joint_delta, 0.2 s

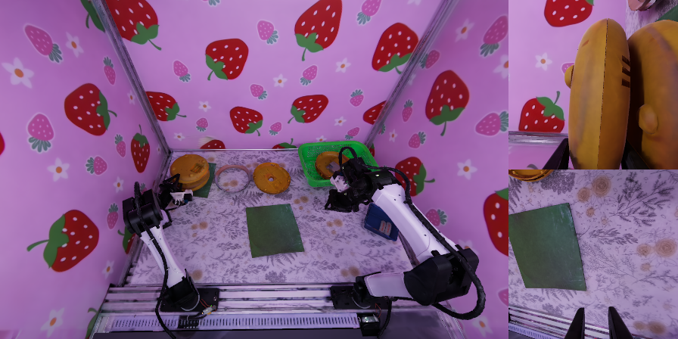R joints 12 79 75 -72 -15 16, 266 -212 187, 19 28 -94, -2 -96 -29, 20. L joints 30 133 54 81 51 88, 485 432 85, 93 -36 2, 1 -3 -100, 44. Camera -118 77 874, 64 -1 -77, -1 -100 0

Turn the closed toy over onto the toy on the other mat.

R500500500500500500499 L501500502509507501501
